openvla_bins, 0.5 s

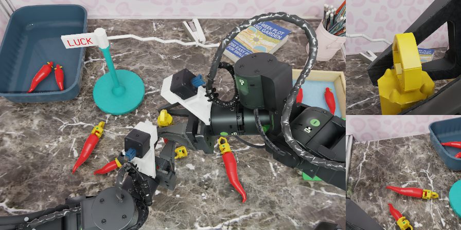R -17 11 492, -92 5 38, 16 -85 50, 38. L -12 36 522, 41 -79 45, 91 29 -31, 28. Camera 716, 0 -46 -89

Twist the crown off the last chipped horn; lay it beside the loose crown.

129 129 129 126 129 127 0 128 127 127 128 130 128 0
